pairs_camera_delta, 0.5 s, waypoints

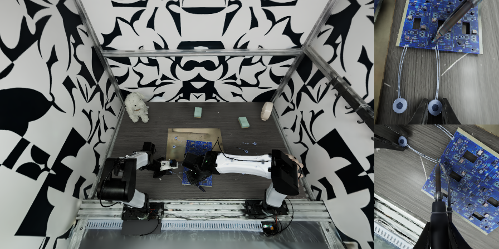R 30 280 810, -25 55 79, 86 -25 45, 23. L -99 271 901, 63 46 62, 1 80 -60, 16. Camera 900, 0 -60 -80

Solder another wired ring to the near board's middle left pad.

R: position x=+1 y=+6 z=+9 rotation rx=-0.4 ry=+0.3 rz=-0.5 grip=-23 | L: position x=-1 y=-2 z=+3 rotation rx=+0.4 ry=-0.2 rz=+0.0 grip=-4
